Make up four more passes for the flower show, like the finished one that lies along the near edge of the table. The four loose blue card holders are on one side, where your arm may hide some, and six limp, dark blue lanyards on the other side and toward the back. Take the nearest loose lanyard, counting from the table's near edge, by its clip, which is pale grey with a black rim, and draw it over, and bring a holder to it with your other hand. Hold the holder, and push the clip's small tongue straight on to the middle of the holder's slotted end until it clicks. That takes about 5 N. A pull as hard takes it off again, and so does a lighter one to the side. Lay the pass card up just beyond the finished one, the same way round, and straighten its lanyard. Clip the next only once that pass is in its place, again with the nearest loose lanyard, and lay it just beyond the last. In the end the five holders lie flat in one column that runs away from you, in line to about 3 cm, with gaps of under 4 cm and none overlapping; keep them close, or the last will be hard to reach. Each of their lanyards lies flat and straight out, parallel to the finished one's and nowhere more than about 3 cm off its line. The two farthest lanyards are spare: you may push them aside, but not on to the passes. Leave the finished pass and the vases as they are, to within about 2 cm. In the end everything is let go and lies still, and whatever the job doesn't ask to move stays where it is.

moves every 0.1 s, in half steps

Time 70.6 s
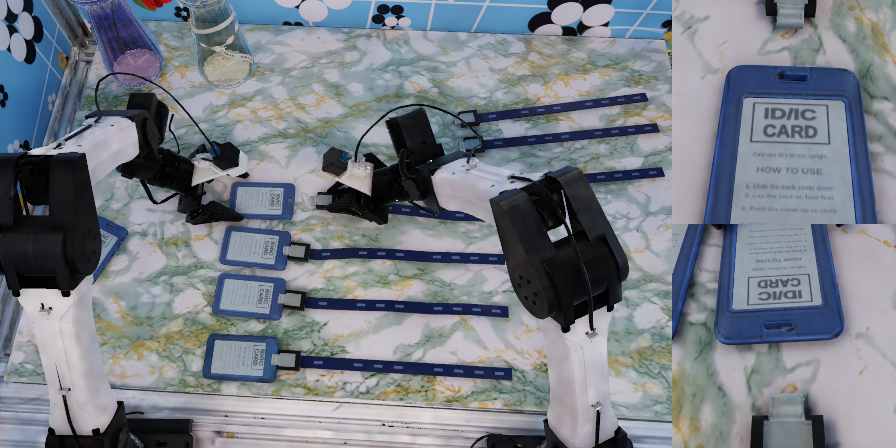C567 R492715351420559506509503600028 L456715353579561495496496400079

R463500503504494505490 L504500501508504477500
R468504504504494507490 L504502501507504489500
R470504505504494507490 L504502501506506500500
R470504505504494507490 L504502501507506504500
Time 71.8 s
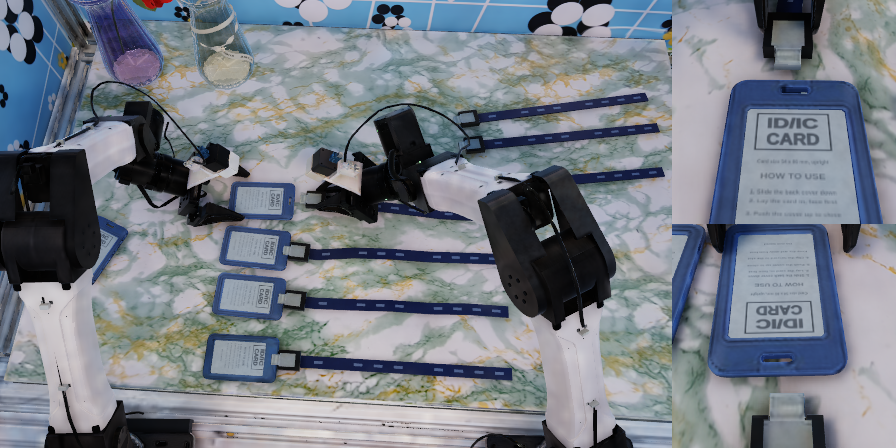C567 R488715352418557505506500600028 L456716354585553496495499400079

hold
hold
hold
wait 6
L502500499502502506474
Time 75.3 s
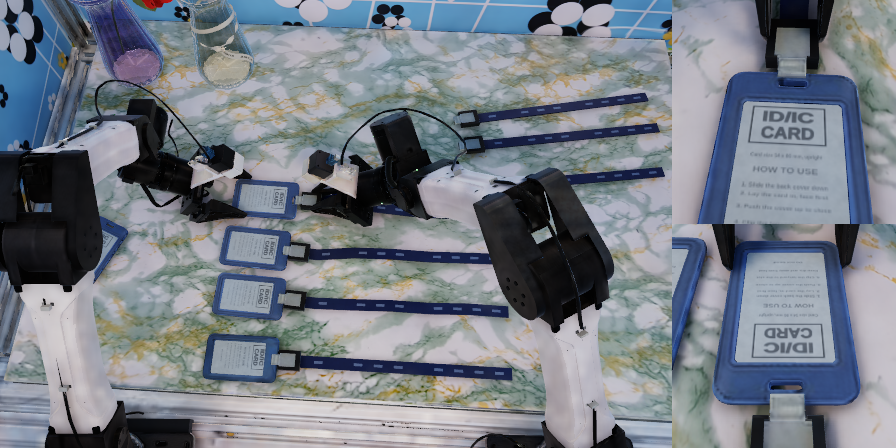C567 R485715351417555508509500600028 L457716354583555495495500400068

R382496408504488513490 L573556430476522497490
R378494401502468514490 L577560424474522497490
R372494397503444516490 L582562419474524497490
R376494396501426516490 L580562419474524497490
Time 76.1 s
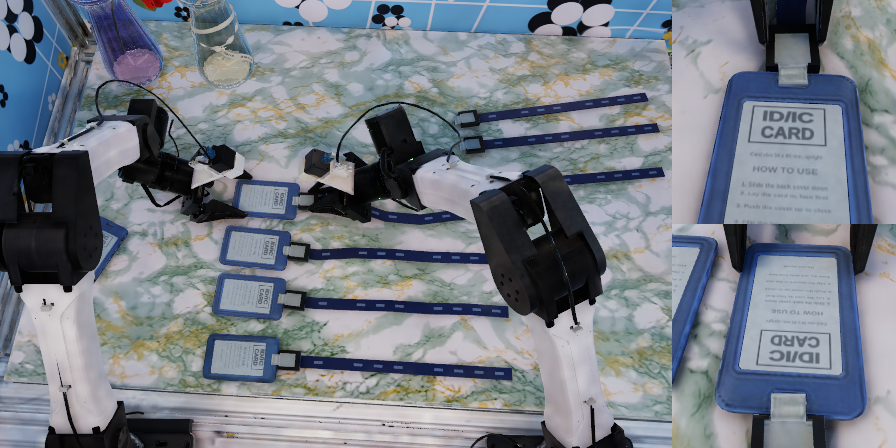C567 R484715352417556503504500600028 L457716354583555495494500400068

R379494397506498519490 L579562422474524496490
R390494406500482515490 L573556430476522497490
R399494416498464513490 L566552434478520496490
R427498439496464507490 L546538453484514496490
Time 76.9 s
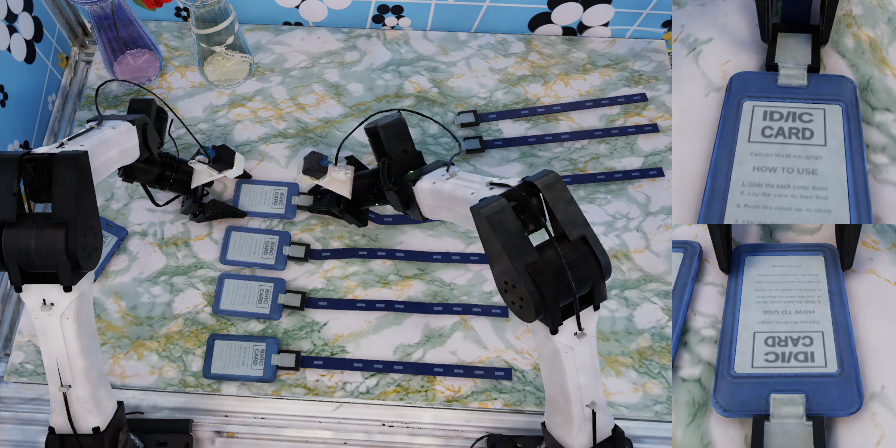C567 R484715351418557508510500600028 L457716354583556495494500400068

R514504498
R512502498
R512502498
R513502500
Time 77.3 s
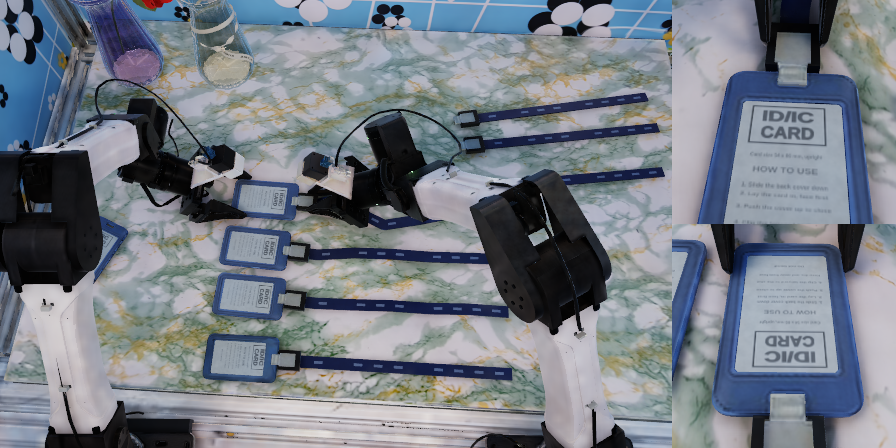C567 R484715351418556507509499600028 L457716353583556495494499400068

R513502500
R513502502 L503498503
R511502503 L502500506
R507502502 L502500508
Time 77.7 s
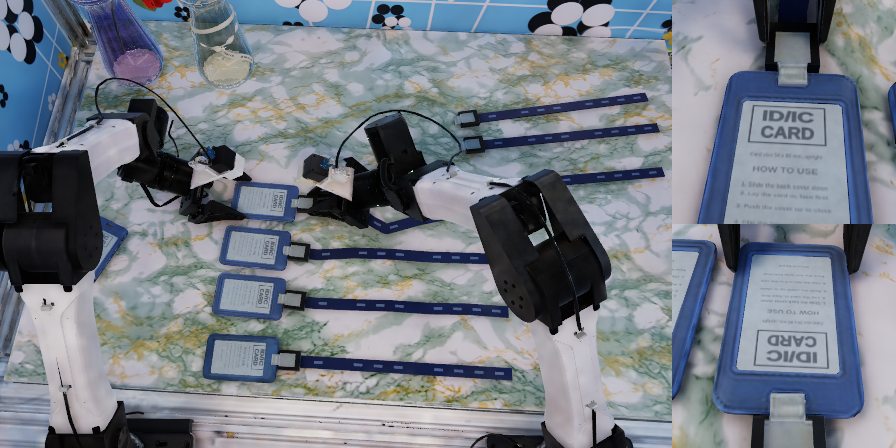C567 R484715350417556506507500600028 L457716353582556493493498400068

R507502502 L502500508
R507502502 L502500508
R507502502 L502500508
R505502503 L500500508
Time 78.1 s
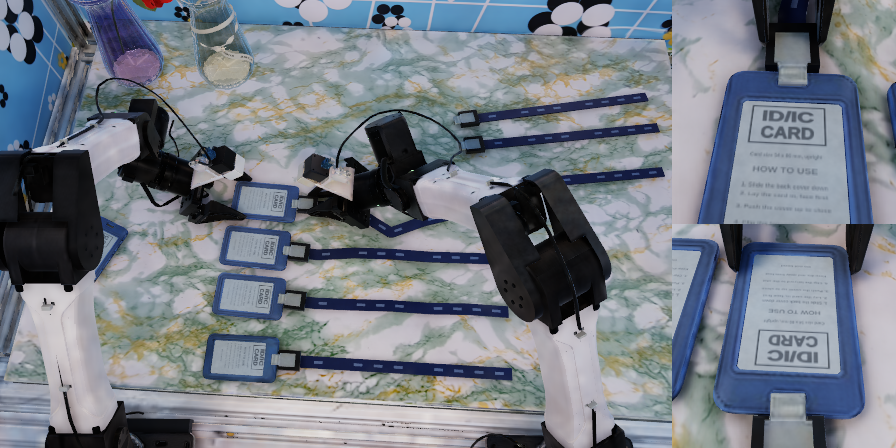C567 R484715350417556505506500600028 L457716353582556493492499400068

R505502503 L500500508
R505502503 L500500508
R505502503 L500500508
R503502503 L500500508
R503502503 L500500506
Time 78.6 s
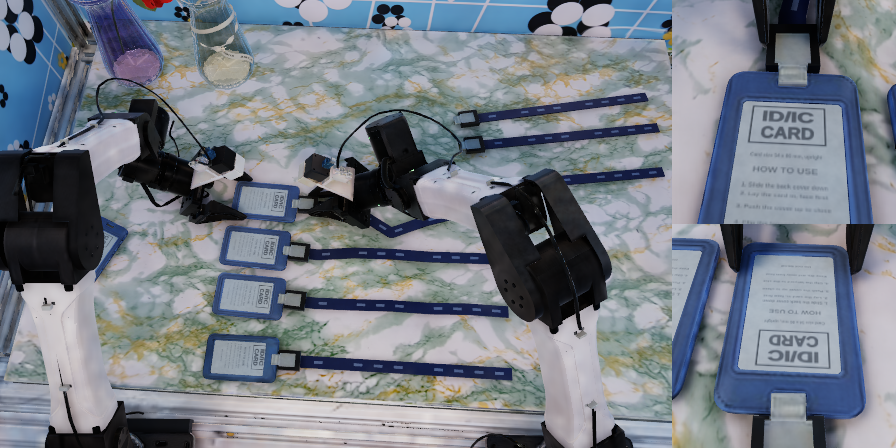C567 R484715350417556505506501600029 L457716353583556493492498400068

R503502503 L499500504
R503502503 L499500504
R503502503 L499500504
R503502503 L499500504
R503502503 L499500504
L499500504
L499500504
L499500504
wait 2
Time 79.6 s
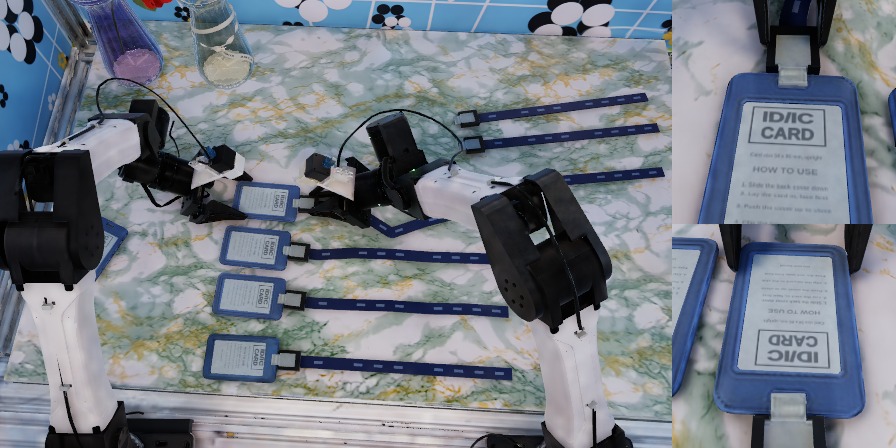C567 R485715350417556505506501600029 L458715353583555493493498400068

L499500502502498499514
L499500502502498501513
L499502502502500501510
L499500490
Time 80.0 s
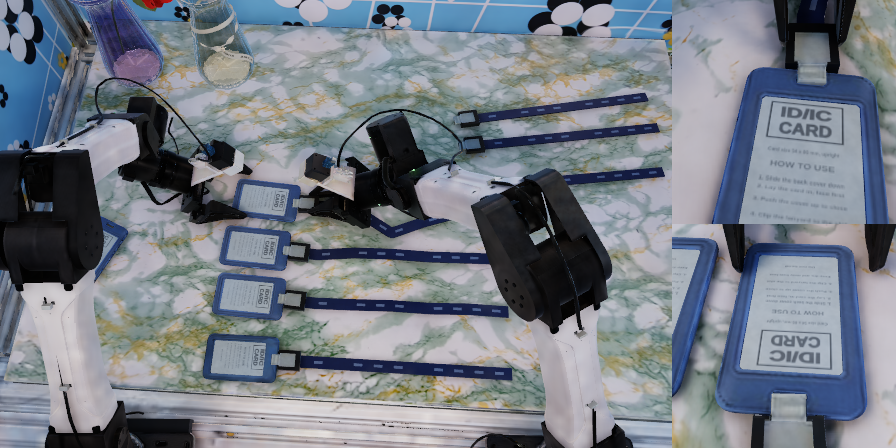C567 R485715350417556505506501600029 L457716355583555496495500400081

L500500487
L500500487
L501500489
L501500489
L501500489
L499500490
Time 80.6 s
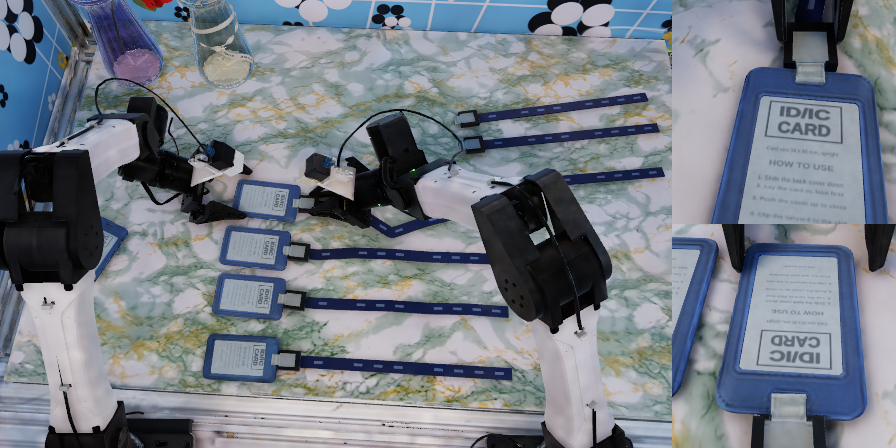C567 R485715350417556505506501600029 L457716355583555496494501400081

L501500491
L500500492
L500500492
L500500492
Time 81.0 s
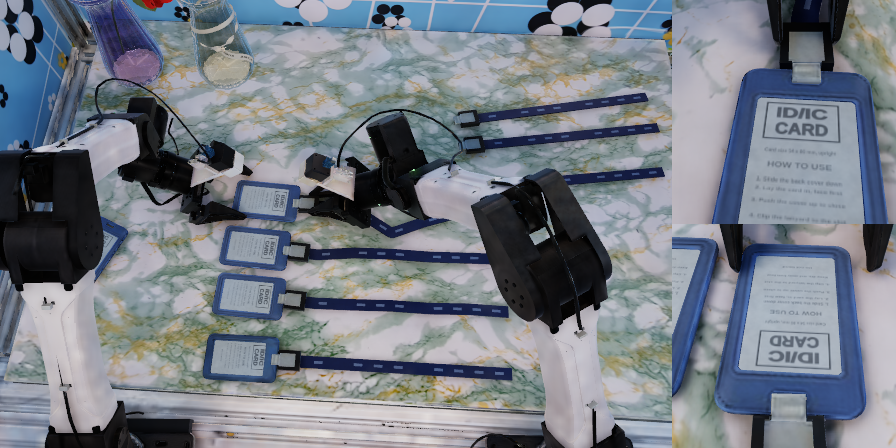C567 R485715350417556505506500600029 L457716354583555495494501400080

L500500494
L501500496
L501500496
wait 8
R500500500499500498517
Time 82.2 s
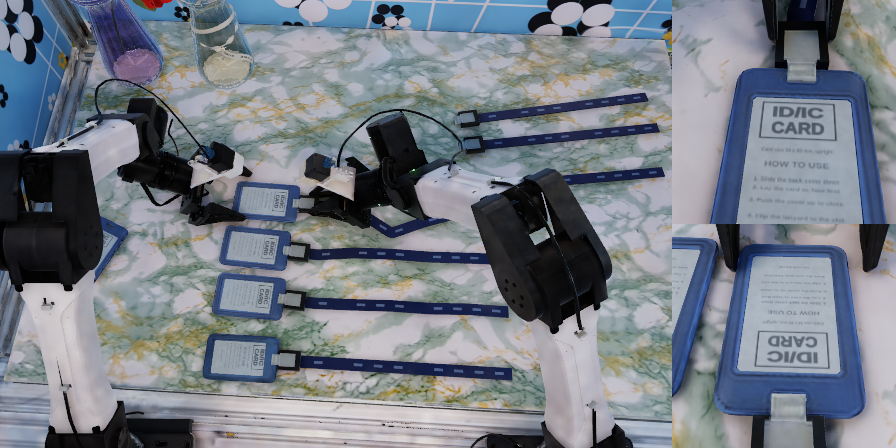C567 R485716350417556505506501600030 L457716354583555495493500400080

R500500500499500498517
R500500500500500500513
R499502511506504498500
R499500511506504498500
R499502511506504498500
R499482517509504501500
R500462521512504505500
R507438523517504507500
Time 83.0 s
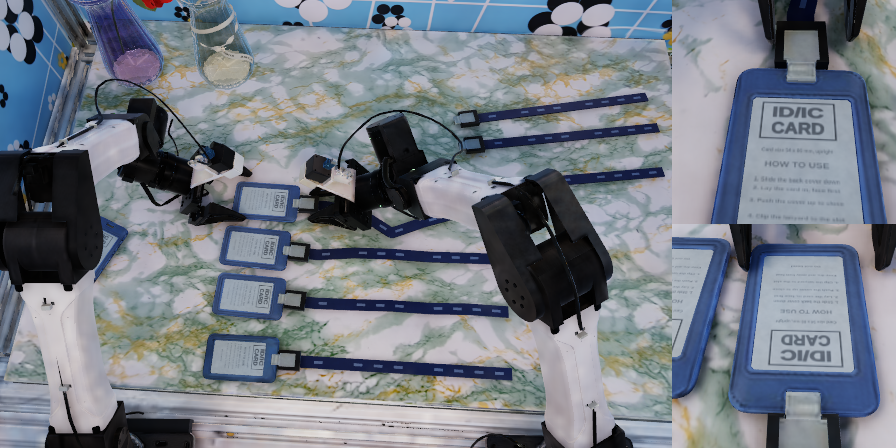C567 R485715349417556503505503600044 L457716354583555495493500400080

R514414525521504513500
R532386522523502514500
R541360519526498515500
R559358503523486514500
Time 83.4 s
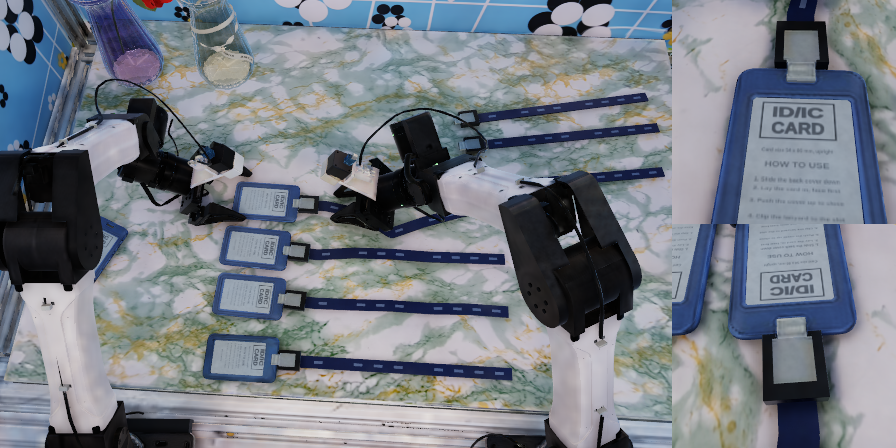C567 R495714348421562505512507599044 L457716354583555495493500400080

R574362490524472511500
R586382486524468511500
R587400490522468512500
R584404500525470513500
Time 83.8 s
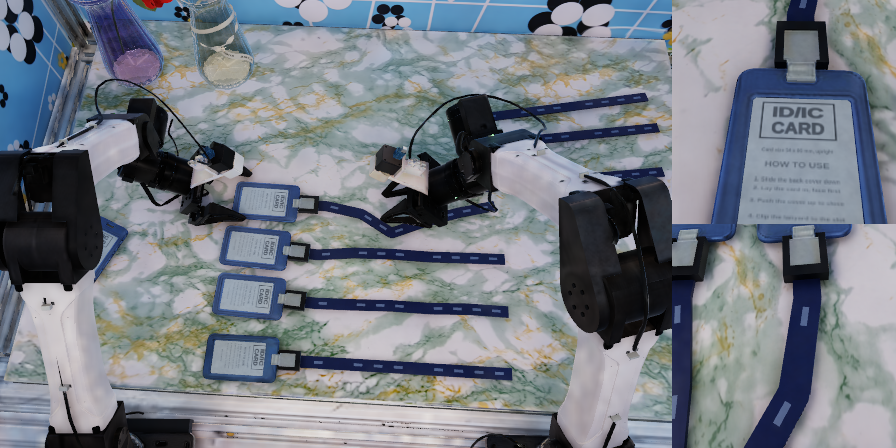C567 R517708345427568498508512599044 L457716354583555495493500400080

R581400511529470514500
R581402519532472515500
R584410522533474513500
R586436522530478510500
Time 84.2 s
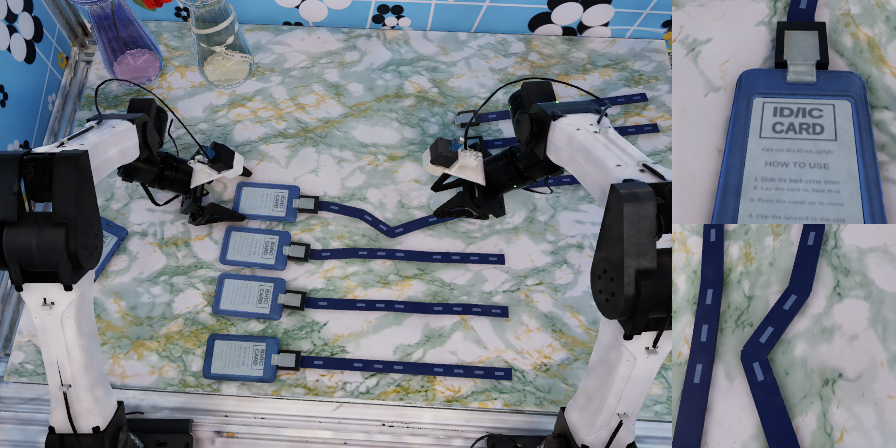C567 R536701344429570494502511599044 L457716354583555495494500400080

R588462521527478506500
R582498521525480505500
R576522523524482503500
R552528526526484503500
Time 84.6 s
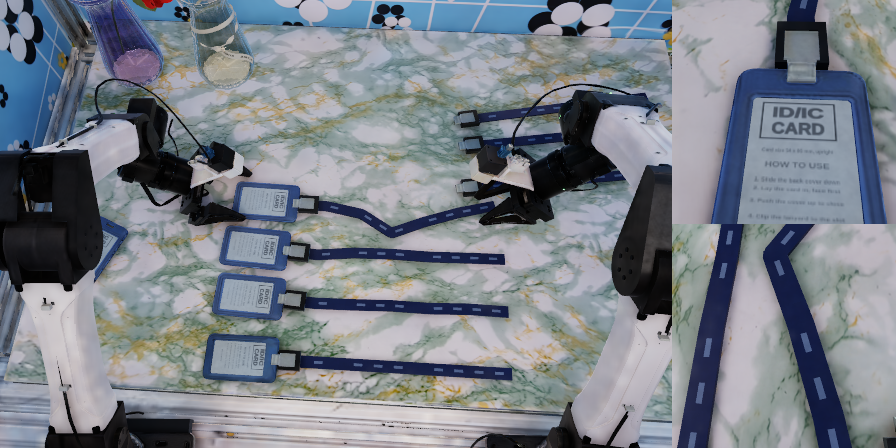C567 R553706342431571488497514599044 L457716354583555495494500400080

R533524534528486504500
R510502545533488505500
R494486550533492507500
R487474554534494508500
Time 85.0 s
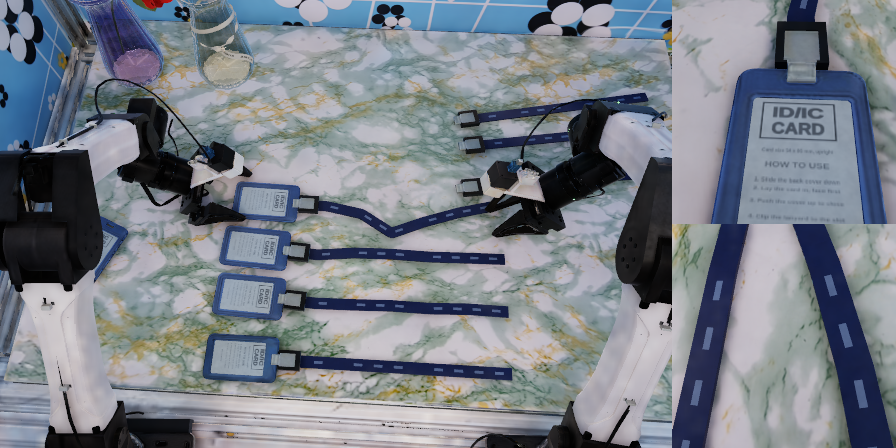C567 R558711340433572484493515599044 L457716354583555495494500400080

R485470555532496509500
R485470555532498509500
R483470555530498510500
R484474549528500508500
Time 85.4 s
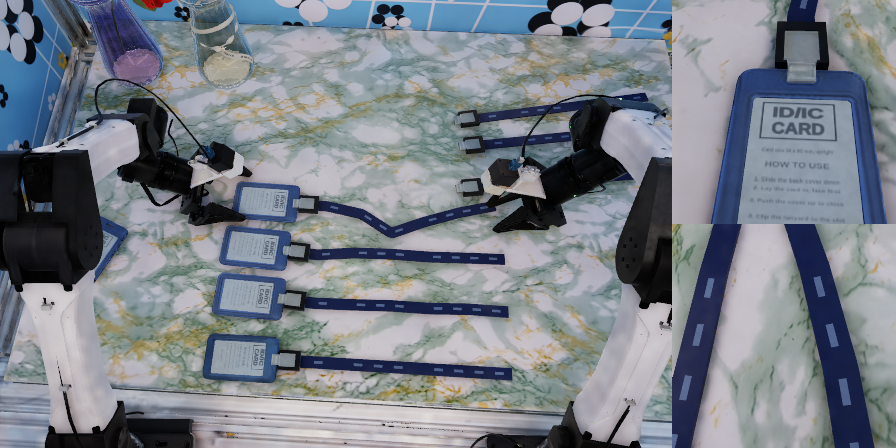C567 R558710342433573487491510599044 L457716354583555495494500400080

R486478542524500509500
R490482528517502507500
R491484517510502505500
R493488511507500504500
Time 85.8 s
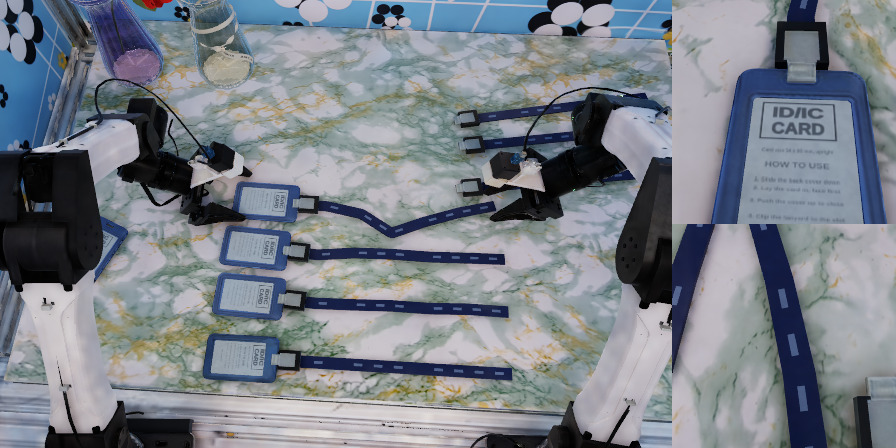C567 R557709346430571492492503600044 L457716354583555495494500400080

R495488506
R496490501
R498492501
R499494498
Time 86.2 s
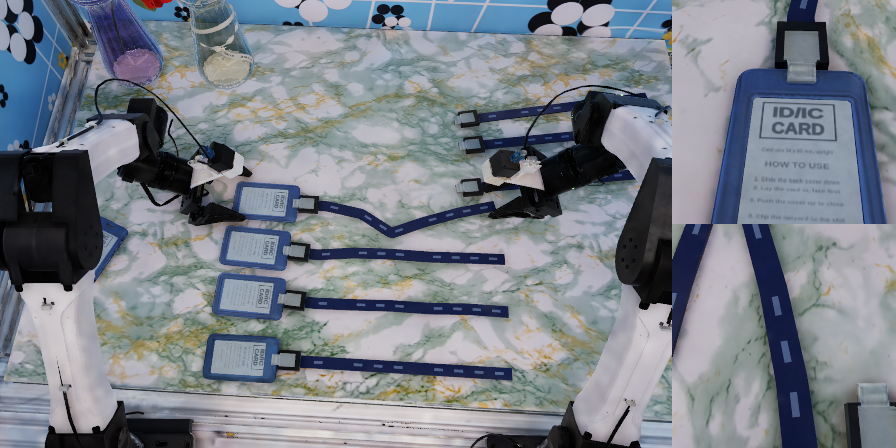C567 R557708347430571493492501600044 L457716354583555495494500400080

R501496498
hold
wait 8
R497516497
R493526496
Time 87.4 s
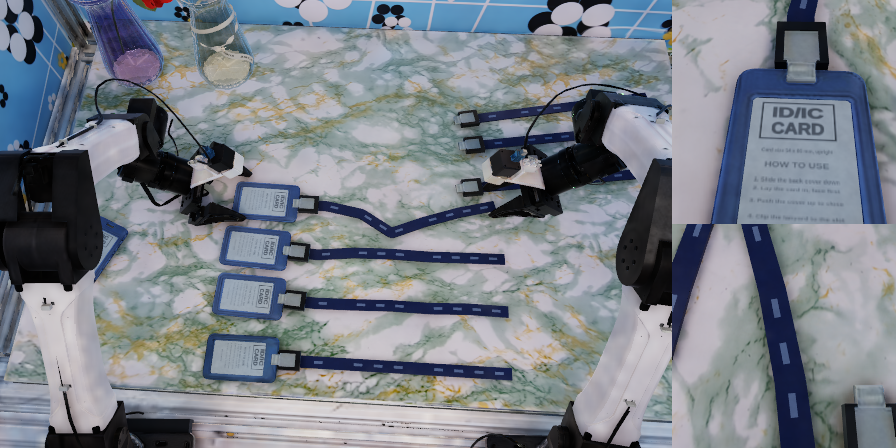C567 R557708347430571494491500600044 L457716354583555495494500400080

R489534497
R487538498
R488538502
R492538500
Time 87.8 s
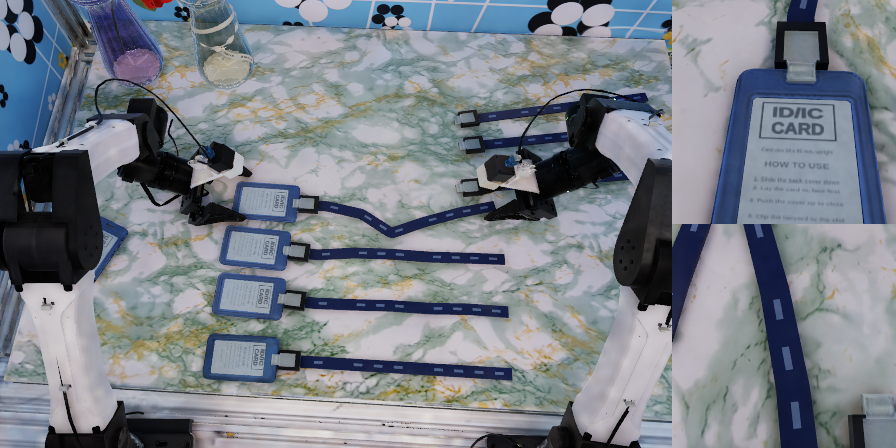C567 R555710347430571494490499600044 L457716354583555495494500400080

R496540499
R495542497494504500500
R497542497494504500500
R496544495492502500500
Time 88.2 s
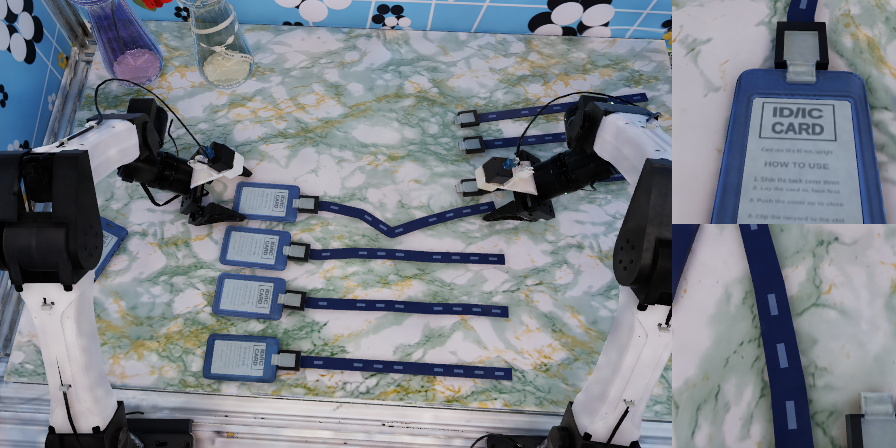C567 R555711347430571495491497600044 L457716354583555495494500400080

R496540495492502500500
R496538495492502500500
R496538493490502501500
R496538493490502501500
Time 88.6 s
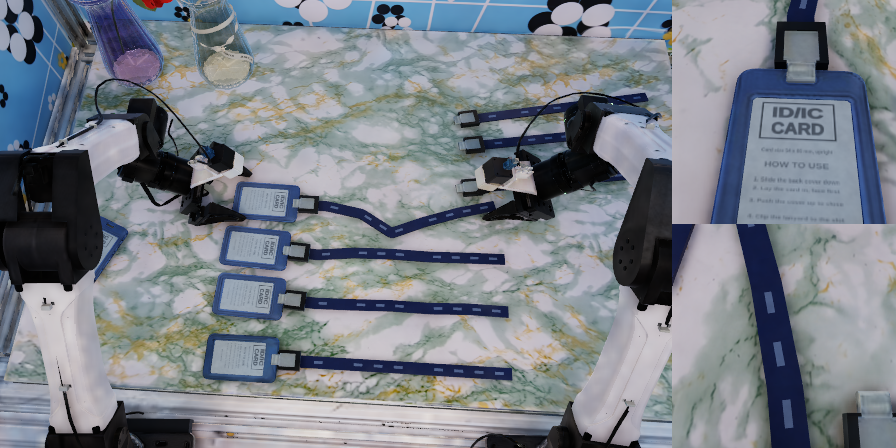C567 R555711347430571496491497600044 L457716354583555495494500400080

R495536491490502501500
R495536491490502501500
R496530493492502500500
R496520495
